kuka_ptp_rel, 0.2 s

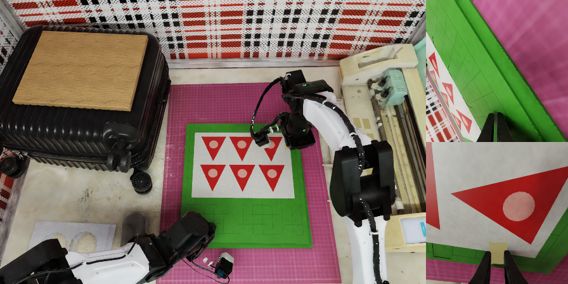R joints 14 139 117 -67 0 -91, 460 -199 22, 0 -1 -100, 97 23 0, 17. L joints -54 92 28 15 -6 84, 220 28 22, 47 -47 -75, -52 54 -66, 3. Camera 9 -13 902, 46 4 -89, 1 -100 -4

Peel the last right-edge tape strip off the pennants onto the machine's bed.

R: PTP_REL {A1 -1.61, A2 -0.39, A3 2.44, A4 -2.61, A5 -4.81, A6 -1.50}
R: GRIP(2.6)
L: PTP_REL {A1 0.07, A2 -0.10, A3 -0.10, A4 0.02, A5 0.04, A6 0.06}
L: GRIP(2.9)
